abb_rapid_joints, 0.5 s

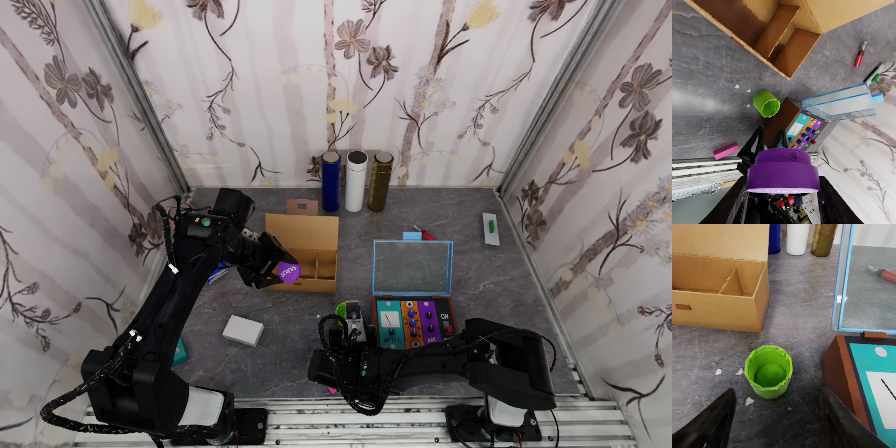R joints 79 104 53 -15 61 61, 211 8 78, 89 1 -46, 3 -100 3, 65. L joints -9 81 80 -71 35 -53, 271 161 236, 15 -60 -79, 54 -62 57, 51. Camera -116 62 882, 62 -2 -78, -1 -100 1
T_ROB_R: MoveAbsJ [78.6,104.5,53.1,-14.6,60.5,61.4], vmax, fine, tool0;
T_ROB_R: g_MoveTo 64.7;
T_ROB_L: MoveAbsJ [-9.5,81.2,80.5,-71.2,35.5,-52.6], vmax, fine, tool0;
T_ROB_L: g_MoveTo 50.7;

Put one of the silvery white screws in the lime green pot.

T_ROB_R: MoveAbsJ [75.9,91.6,55.6,-30.8,50.0,56.9], vmax, fine, tool0;
T_ROB_R: g_MoveTo 65.4;
T_ROB_L: g_MoveTo 42.2;
